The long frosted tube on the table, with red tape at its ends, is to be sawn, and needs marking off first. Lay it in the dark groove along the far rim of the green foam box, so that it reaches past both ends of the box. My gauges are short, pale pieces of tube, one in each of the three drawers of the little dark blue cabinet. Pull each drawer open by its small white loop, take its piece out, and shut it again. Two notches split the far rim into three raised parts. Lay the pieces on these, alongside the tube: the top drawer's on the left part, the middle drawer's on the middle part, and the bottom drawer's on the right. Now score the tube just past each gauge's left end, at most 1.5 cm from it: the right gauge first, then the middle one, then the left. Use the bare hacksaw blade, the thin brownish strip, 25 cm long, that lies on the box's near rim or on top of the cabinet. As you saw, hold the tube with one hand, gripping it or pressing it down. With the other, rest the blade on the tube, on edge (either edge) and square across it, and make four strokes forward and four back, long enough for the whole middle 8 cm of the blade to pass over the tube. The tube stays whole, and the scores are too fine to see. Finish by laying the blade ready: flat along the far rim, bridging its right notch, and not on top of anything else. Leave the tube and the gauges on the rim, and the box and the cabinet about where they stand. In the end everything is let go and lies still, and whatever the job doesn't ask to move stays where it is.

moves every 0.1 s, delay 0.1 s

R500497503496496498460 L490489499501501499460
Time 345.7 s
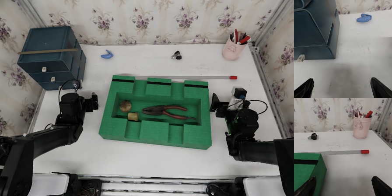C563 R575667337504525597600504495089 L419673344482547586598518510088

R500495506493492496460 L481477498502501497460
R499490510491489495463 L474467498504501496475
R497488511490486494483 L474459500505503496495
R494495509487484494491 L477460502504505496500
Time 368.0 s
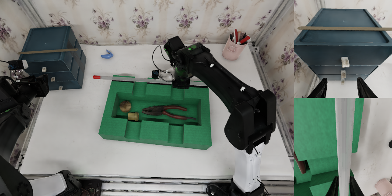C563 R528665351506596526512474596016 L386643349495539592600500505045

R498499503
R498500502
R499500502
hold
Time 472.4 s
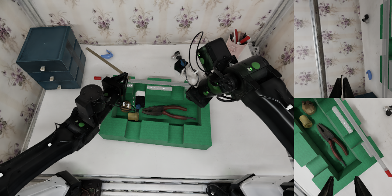C563 R530635321476592531570494571032 L476630338543517588490598486002

R474495514491513507500 L539532474491519503500
R474496513491513507500 L539534474490519504500
R469498514490514508500 L540537474490519505500
R464499516489516509500 L539536474490518505500
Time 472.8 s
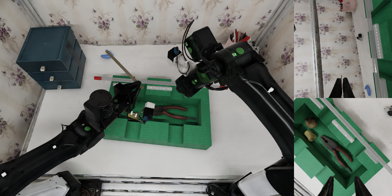C563 R521633327473592528579505561032 L490634329560522577486598484002

R459503516489517510500 L539534474490518504500
R461506513489516510500 L537530475491518504500
R472506506491513508500 L527523482493514503500
R476506503494511507500 L516515490495509502500
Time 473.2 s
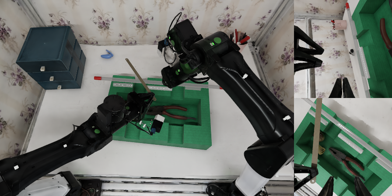C563 R511634333468591525585516549032 L500641322570528566480596480002

R478506502496509506500 L508509495497505501500
R476507504498508506500 L505507498497503501500
R477509506498507506500 L504508498497503501500
R480509507498506505500 L503508498498502501500
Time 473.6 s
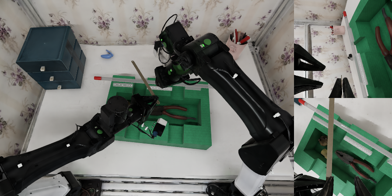C563 R505635333465591524588523541032 L503642321573529562479596480002

R484509506499505504500 L503509498498502502500
R485510505499504503500 L502508499498502502500
R485509505499503503500 L501505499
R486510505499503503500 L501503499
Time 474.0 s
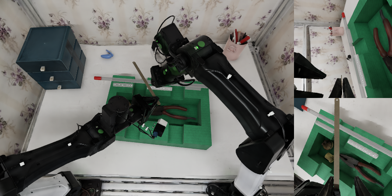C563 R502636334463590525589526537032 L503644320573531561478595479002

R487510505499503502500
R489509504
R492508503
R494507503
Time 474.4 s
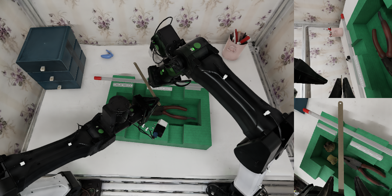C563 R499637334462589525590529534032 L503644320574531560478595478002

R495507504
R495507504
R495507503
R496506502
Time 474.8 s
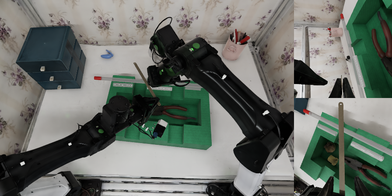C563 R499637335462589526590529534032 L503644320574531560477595478002

R498504501
hold
hold
hold
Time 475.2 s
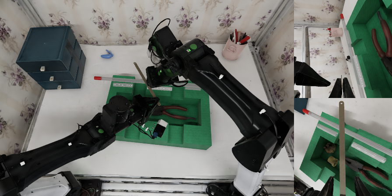C563 R498639335462589525590529534032 L503644320574531560477595478002

hold
R497507501500500500494
R495512502500499500494
R493514502
R492512503
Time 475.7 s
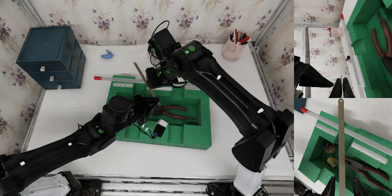C563 R497641335462589525590529534027 L503644320574531560477595478002

R493508503
R494507502
R495506501
R496507500
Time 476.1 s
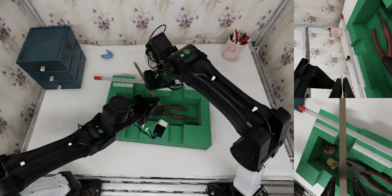C563 R495645335462589525589529534027 L503644320574531560477595478002

R497507500501500501500
R498504501
R498499501
R498494501
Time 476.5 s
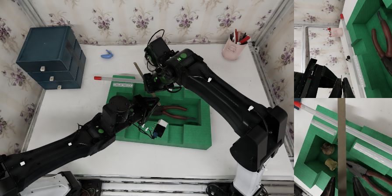C563 R494648335462589524589529534027 L503644320574531560477595478002

R499494501
R500495500
R500495500501500501494
R501495500501500501494
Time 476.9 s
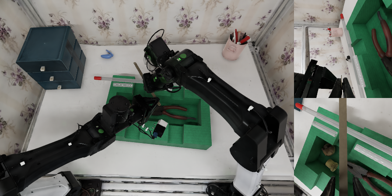C563 R494648336461589524589529534024 L503644320574531560477595478002

R501495500501500501488
R501495500501500501489
R501495499501500501491
R501495500501500500495
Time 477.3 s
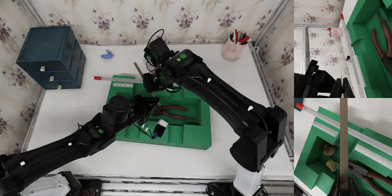C563 R494648335461589524589530535012 L503644320574532560477595478002

R501495500
R501495500
R501495499501500500504
R501495499
R501496499
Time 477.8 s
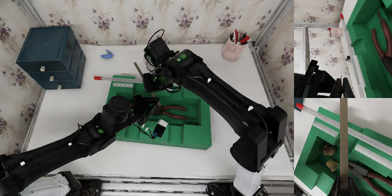C563 R494648335461589525589530535012 L504644320574531560477595478002

R501496499
R500497499
R500498499
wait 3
L499502500
L499502500
L499502500
L499502500
L499502500
L499502500
L499502500
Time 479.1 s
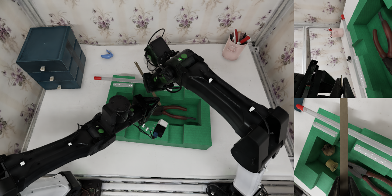C563 R494647335462589525589529534012 L504643320574531559478595479002

L499502500
L499502500
L499502500
L499502500
L499503500
L499502500
L499502500
L499502500
L499502500
L499502500499500500518
L499502500499500500518
L499502500500500500513
R500503502 L502498499
R500504502 L502498499
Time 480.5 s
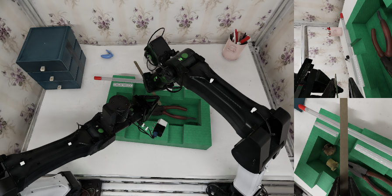C563 R494646335461589526589529535012 L503645320573532560477595477018

R500504502 L502498499
R500504502 L502498499
R500504501 L502498499
R500504501 L501498498501503499500
R500504501 L500497497500506499500
R506505500501493502500 L500496496499509498500
R513505498503485504500 L499496495499511498500
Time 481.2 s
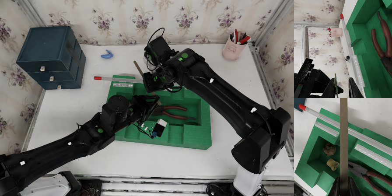C563 R494646335460588525589529536012 L503644320575532559478595477018

R519505496504478505500 L501496493498515497500
R521499497507475506500 L504496492497519496500
R517496495508473507500 L506496492497519496500
R513498490508471507500 L509496492497518496500
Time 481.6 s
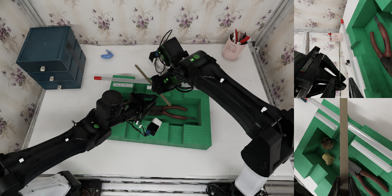C563 R501648334453586520580532551012 L501645321581531550478595477018

R512499487508470507500 L511492493499516496500
R513500485507470507500 L511487496500514496500
R513499483507470507500 L511486498501512496500
R513499481507470507500 L510487499501512496500
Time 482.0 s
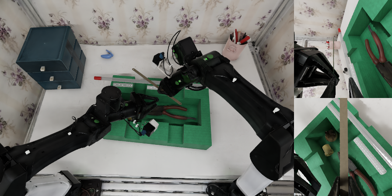C563 R506648332443581512560531574012 L503646319588531537477594476018

R513500478505471506500 L508489499501509496500
R512501477503474505500 L505489499501507497500
R511501478502477505500 L505487499502505497500
R507502481500483503500 L504486500503503497500
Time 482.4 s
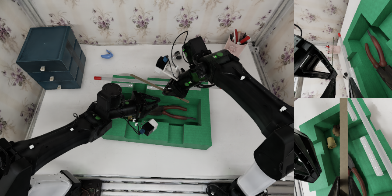C563 R510647328437578504538527588012 L504647319590531531477594475018

R507503482499486503500 L504487501503502498500
R507503482498487502500 L503487502503502498500
R508503483498487503500 L503488502502502498500
R509503483498487503500 L502493501
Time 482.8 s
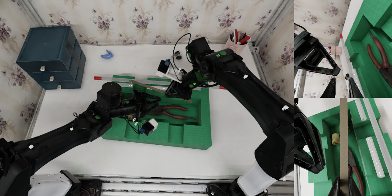C563 R511647326436577498526524593012 L505644319591528531478595478018

R508503484497488502500 L500498500
R505503486496491502500
R503503488496494501500
R501503491495497501500
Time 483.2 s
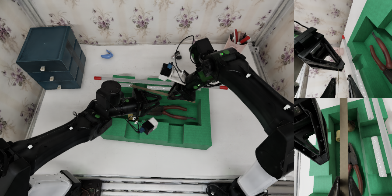C563 R513647323435576494518523596012 L506643319591528530478595478018

R501503493495498501500
R501503493495499500500
R501503493494499500500
R501503494495499500500
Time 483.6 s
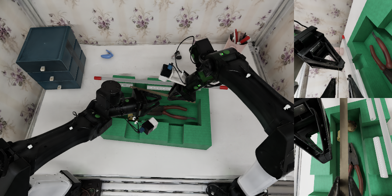C563 R513647323435575493516523596012 L505643319591528530479595478018

R501503497496500500500
R500503500
R499503501
R499503501
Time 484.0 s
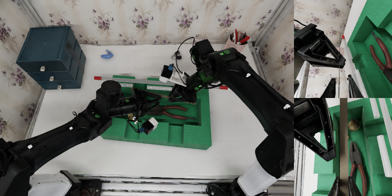C563 R513647321435575490516527595012 L505643319591528530479595478018

hold
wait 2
L502501502
L504502504
L506502506
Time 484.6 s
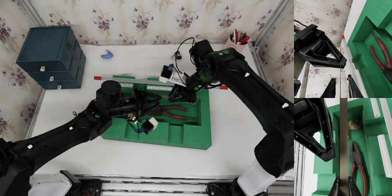C563 R513647321435575490516527595012 L505643319591528530478595478018

L508501507
L509498507
L507497505
L506497503
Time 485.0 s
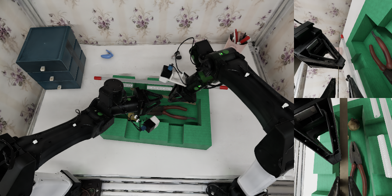C563 R513647321435575490516527595012 L507645321591529530478595477018

L504497502
L504497502
L504497502
L504497501502500499482
L503497501501500499482
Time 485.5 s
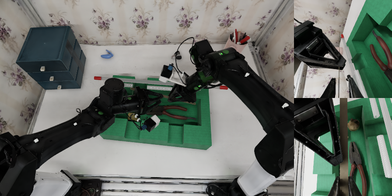C563 R513647321435575490516527595012 L507644322591528530478595477007

L502498501501500500494
hold
hold
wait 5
R500500500500500500519
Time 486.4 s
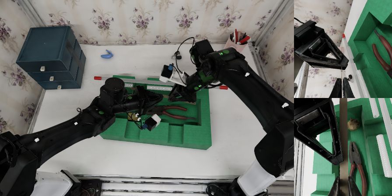C563 R513647322434575490516527595012 L508644322591528530478595478001

R500500500500500500519
R500500500500500500513
hold
hold
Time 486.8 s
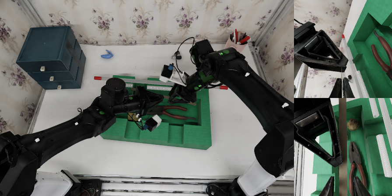C563 R513647322434575490517527595030 L508644322591529530478595478001

hold
R511489502
R522479504500501500500
R529471505
R536477506498506499500
R538486503494509497500
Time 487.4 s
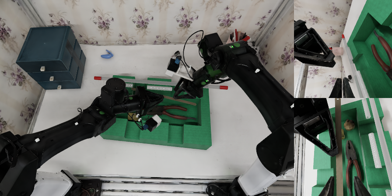C563 R521640325434575495521524595030 L508644322591529530478595478001

R540496503491514496500 L498501499496494495500
R541497505492517495500 L496503500492488492500
R543499508493520494500 L494505500488483488500
R544500508493521493500 L492503501486480486500
